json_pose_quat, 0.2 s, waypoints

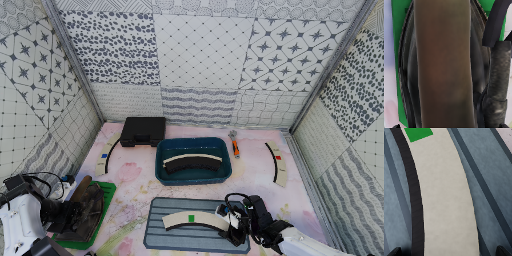R 189 -124 20, 24 60 -76, 93 -38 0, 79. L 170 453 116, 25 -1 -97, -4 -100 1, 75. Camera -55 14 820, 69 1 -72, 4 -100 2
{"right": {"position": [0.189, -0.124, 0.020], "rotation": [0.195, -0.778, -0.523, -0.288], "gripper": 0.079}, "left": {"position": [0.170, 0.453, 0.116], "rotation": [0.005, 0.992, -0.019, 0.124], "gripper": 0.075}}

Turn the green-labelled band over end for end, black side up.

{"right": {"position": [0.187, -0.126, 0.013], "rotation": [0.188, -0.787, -0.518, -0.277]}}
